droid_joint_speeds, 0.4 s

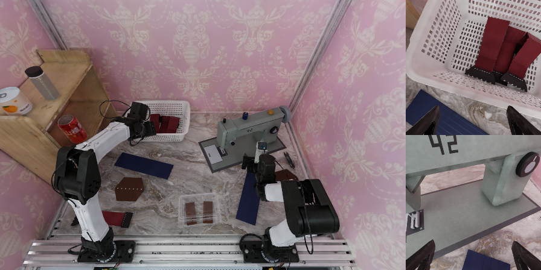R joints 3 87 20 42 5 3, 376 -301 93, 91 -4 -42, -5 -100 0, 95. L joints -14 110 88 -35 -16 -26, 481 237 149, 57 14 -81, 28 -96 4, 81. Camera -128 -55 867, 63 0 -77, 0 -100 0

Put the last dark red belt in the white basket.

[0.00, 0.00, 0.00, 0.00, 0.00, 0.00, 0.00, -0.07, -0.29, -0.36, -0.12, -0.12, -0.38, 0.14]
